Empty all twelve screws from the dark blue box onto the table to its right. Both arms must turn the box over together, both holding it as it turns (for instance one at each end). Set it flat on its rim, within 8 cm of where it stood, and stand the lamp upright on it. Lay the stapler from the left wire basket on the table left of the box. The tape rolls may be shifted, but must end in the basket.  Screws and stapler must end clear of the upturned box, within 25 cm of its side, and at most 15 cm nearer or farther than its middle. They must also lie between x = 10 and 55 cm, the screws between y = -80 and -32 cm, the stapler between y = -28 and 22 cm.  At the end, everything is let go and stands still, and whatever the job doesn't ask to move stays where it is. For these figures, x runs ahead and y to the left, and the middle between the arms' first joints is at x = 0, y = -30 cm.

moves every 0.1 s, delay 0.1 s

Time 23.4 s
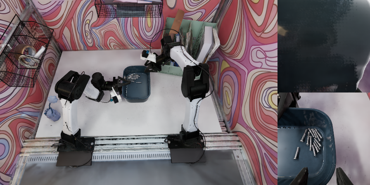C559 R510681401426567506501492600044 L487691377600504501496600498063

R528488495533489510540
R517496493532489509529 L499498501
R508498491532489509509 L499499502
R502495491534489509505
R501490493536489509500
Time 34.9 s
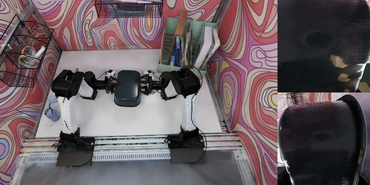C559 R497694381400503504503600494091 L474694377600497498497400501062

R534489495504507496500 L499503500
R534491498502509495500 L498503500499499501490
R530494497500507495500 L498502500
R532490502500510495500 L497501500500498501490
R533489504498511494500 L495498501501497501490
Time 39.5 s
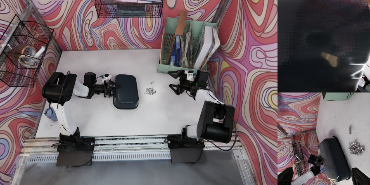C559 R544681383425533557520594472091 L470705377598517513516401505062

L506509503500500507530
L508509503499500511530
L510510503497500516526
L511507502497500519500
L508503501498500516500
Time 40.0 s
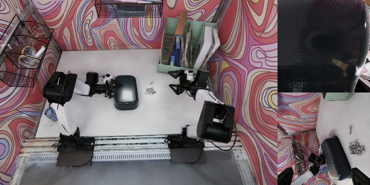C559 R544681383425533557520594472091 L472707378596525512524403505091

L507503499498500516500
L505506498497499517500
L504505498497499514500
L503501498498500510500
L501499499499500506500
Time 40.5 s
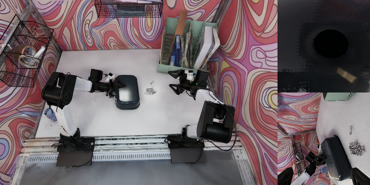C559 R544680383425533558520594472091 L474709378591539511539408507091

L501498500500500504500
L501496500500500503500
L502496500501500503500
L502495500
L502496501
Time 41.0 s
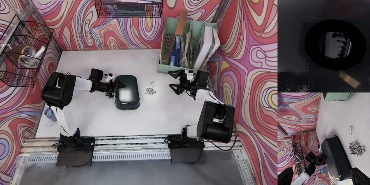C559 R544680383425533558520594472091 L474709378590543511542410509091

L501497501
hold
hold
hold
hold
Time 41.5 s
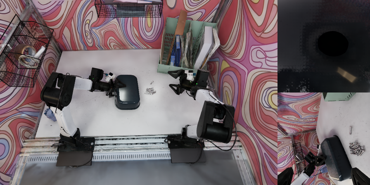C559 R544680383425533558520594472091 L474708378589544511543410508091

R500501503502501497460
R500502505503501494460
R500502511507503488466
R500501516511503482487
R501500520514504477493
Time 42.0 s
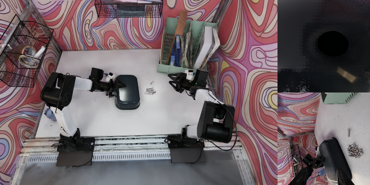C559 R544681385428536559524593473043 L474708378589544511543410508091

R504498523517504474500
R506496524518505473500
R507494525518505473500
R507492524518506472500
R507489524519506472500
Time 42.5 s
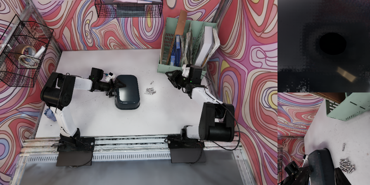C559 R542681391441544568549586486040 L474708378589544511543410508091

R507487523519507472500
R509484523519507472500
R509480523519508472500
R509477522519508473500
R509475520518509473500
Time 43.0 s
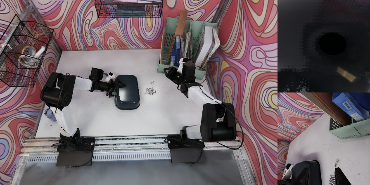C559 R541678397458546578572569498040 L474708378589544511543410508091

R509474518518510473500
R510471517518511473500
R510469515518511473500
R510466513518512473500
R510463510518513473500
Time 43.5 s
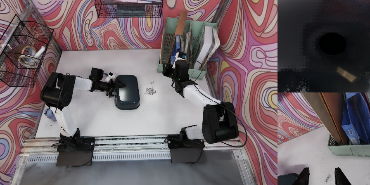C559 R540672401478541589590544502040 L474708378589544511543410508091

R510461507517515474500
R511459505516516474500
R512458501516517475500
R512458497515518476500
R512464496512517480500
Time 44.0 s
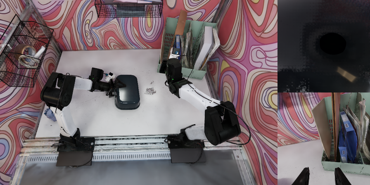C559 R539661403499528596599515496040 L474708378589544511543410508091

R512469496510515484500
R512478498508512490500
R511486498505508494500
R508491499504505497500
R505493500503503498500
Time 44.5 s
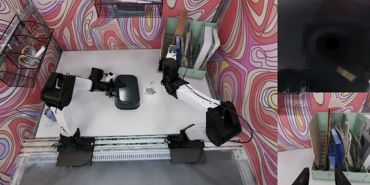C559 R541654402514519597599500485040 L474708378589544511543410507091

R503493500503502499500
R503494500503502500500
R502495500503502500500
R501497500
hold
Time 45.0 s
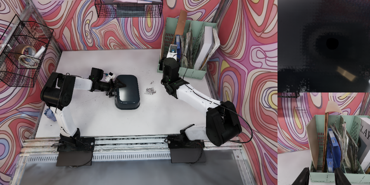C559 R542652402517516597599499483040 L474708378589544511543410507091

hold
R499503500
R499504500
R499504500
R500504500
R500504500
R500504500
R500503500
R503499509499500501488
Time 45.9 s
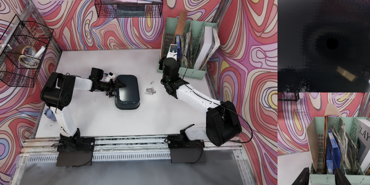C559 R542651402517515597598500482040 L474708378589544511543410507091

R506495518499500501488
R507489530499499503493
R510483540500499504500
R507485534500498504500
R505491533499497504500
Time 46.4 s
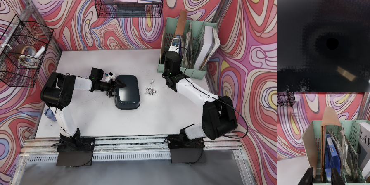C559 R545647410519514597598502480028 L474708378589544511543410507091

R504496533498497503500
R505499537498498503500
R505501537498498502500
R503503531499497502500
R503502527499497502500
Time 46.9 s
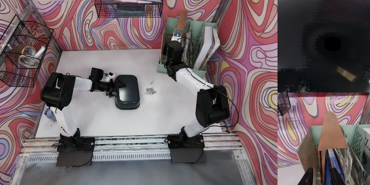C559 R548645423519515597598503480028 L474708378589544511543410507091

R501500517499498502500
R499497511
R492498508500498500500
R485500508499498498500
R477501510498498495500
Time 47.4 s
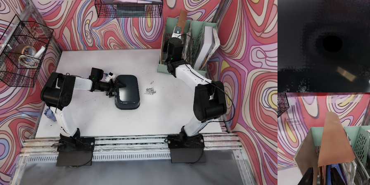C559 R548645428518515597598503482028 L474708378589544511543410507091

R472500510497498493500
R473500509497499492500
R477501508497500491500
R481503508497501491500
R481504509497501491500
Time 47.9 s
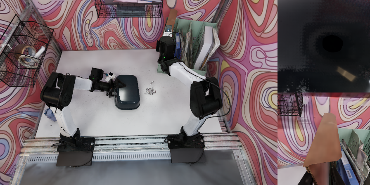C559 R537645430515515598599496485028 L474708378589544511543410507091

R483504508497501491500
R484503507497501492500
R491502506497501494500
R496502505498502496500
R499503498498502498500
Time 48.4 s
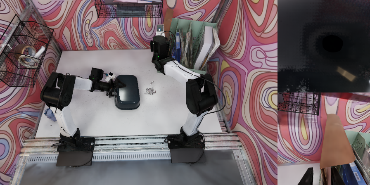C559 R530645431515515598598488486028 L474708378589544511543410507091

R498503492
R495503481
R494503470
R498501460
R503496457500501502500
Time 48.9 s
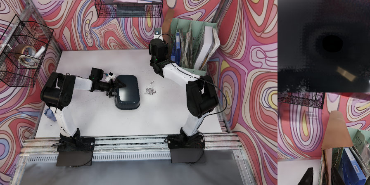C559 R528648425516517597598485487028 L474708378589544511543410507091

R515498459501501504500
R524502461500501507500
R526507466500500507500
R525507470500499508500
R523508475500499508500
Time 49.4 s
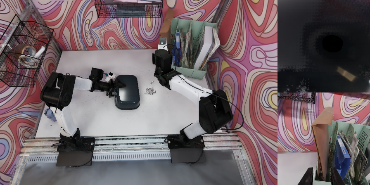C559 R533648409514517598598488487028 L474708378589544511543410507091

R519507478499498508500
R514506482499498507500
R511507485499497506500
R507508490498498505500
R506509492498498504500
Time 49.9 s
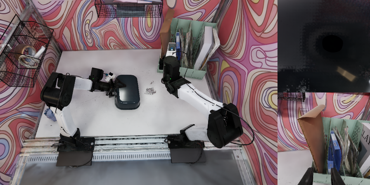C559 R541649401513517598599494488028 L474708378589544511543410507091

R505507493498498504500
R506508492498498503500
R507506492498499503500
R506506492498499503500
R506507492498499503500
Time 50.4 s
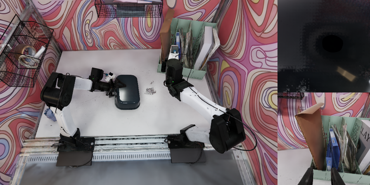C559 R543650398511517598599497489028 L474708378589544511543410507091

R505507494498499503500
R504507496498499503500
R502506499498499502500
R502506499498499502500
R502505499
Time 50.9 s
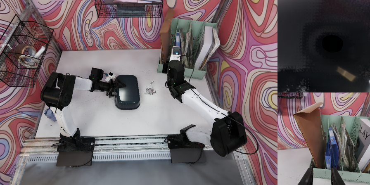C559 R544650397511517598599498489028 L474708378589544511543410507091

R501505499
R501505499
R500503499
hold
hold
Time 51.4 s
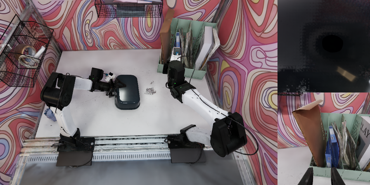C559 R544652396510519598600499490028 L474708378589544511543410507091

hold
hold
L495501499499500502500
L489502499499500504500
L477502498499500508500
L468501498500500511500
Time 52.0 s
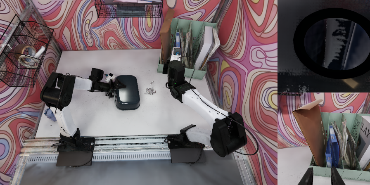C559 R544652396510519598600499490028 L473709376589545509544411509091

L459492502502500512500
L457484503503500513500
L458474504506501515500
L459467504508501518500
L458463505510501521500
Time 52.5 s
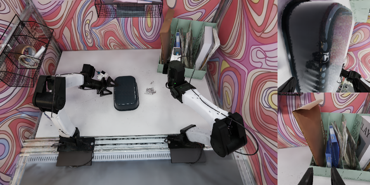C559 R544652396510519598600499490028 L460702377583554511553416508091

L456463506510501525500
L453465505510501527500
L451466504509501528500
L449466502509501529460
L448464502509501530460
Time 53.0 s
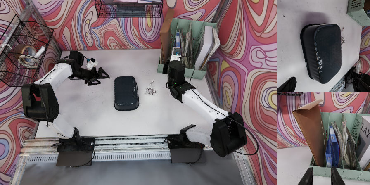C559 R544652396510519598600499490028 L446683381568570522572431495083

L447461501509501530464
L446460500509500530485
L445460499508500530492
L445459498508500530500
L445458498508500530500
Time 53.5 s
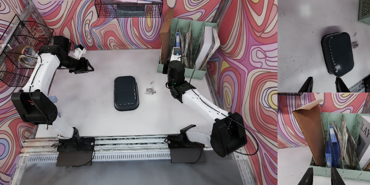C559 R544652396510519598600499490028 L430664384545582534589457486038

L445459497508500530500
L444460497507499530500
L444461498506499530500
L442464500505499531500
L441468502504498531500
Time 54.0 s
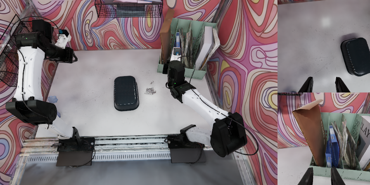C559 R544652396510519598600499490028 L413642384519585550598489481038

L441480504501497529500
L442486505499497526500
L445490506498497523500
L446494508497497521500
L449498509497497519500
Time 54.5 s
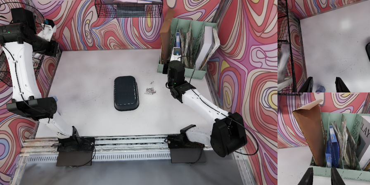C559 R544652396510519598600499490028 L396630385495582556597517484038

L453501508496498517500
L463503507496498514500
L467503508497498512500
L470504507497498511500
L470503508498497510500
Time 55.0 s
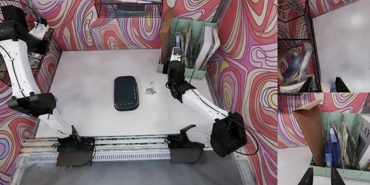C559 R544652396510519598600499490028 L384629386484582555594530484038

L471502510498497509500
L473501511499497509500
L476501510499497508500
L477503508499497507500
L477502509499497507500
